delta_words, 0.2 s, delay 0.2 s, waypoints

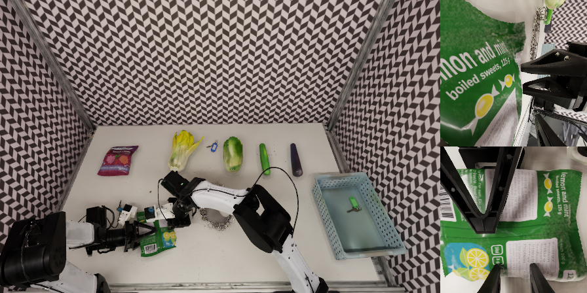R -187 861 357, -50 86 -13, -27 -2 96, 30. L -244 855 318, 89 36 27, 34 -93 12, 43. Camera 883, -1 77 64, 100 1 0

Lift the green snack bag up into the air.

R right 11 up 21 away 4 tipnear 1 tipright 2 L right 1 down 1 away 1 tipaway 1 cw 1 tipright 1 close 23
